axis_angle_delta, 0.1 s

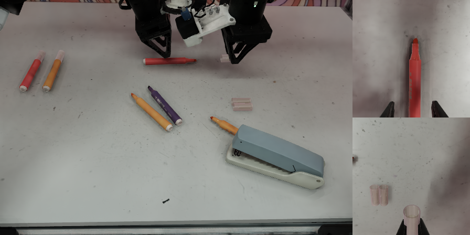R 335 -123 91, 12 0 -99, 98 13 12, 14. L 436 10 44, 6 -35 -94, -100 -8 -3, 37. Camera -142 9 411, 70 -4 -71, -2 -100 3

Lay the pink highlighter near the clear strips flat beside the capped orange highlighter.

right rotation: 0.54 0.00 -0.84 0.1; gripper: 0.0
left position: 0.0 0.1 -1.0; rotation: 0.63 0.59 -0.50 0.7; gripper: 3.8
